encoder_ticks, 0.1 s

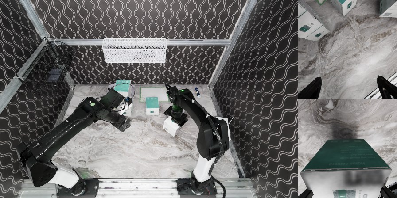R joints 18 103 89 -75 2 61, 323 -210 131, 1 -2 -100, -70 -72 1, 81. L joints -40 86 89 -68 0 0, 269 84 234, 32 -26 -91, -64 -77 0, 92. Camera -123 -47 895, 63 -1 -78, -1 -100 1
2250,3221,3061,1192,2069,2745,81,1588,3029,3056,1280,2048,2048,92

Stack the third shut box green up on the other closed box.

2265,3123,3005,1402,2206,2654,76,1588,3029,3056,1280,2048,2048,92
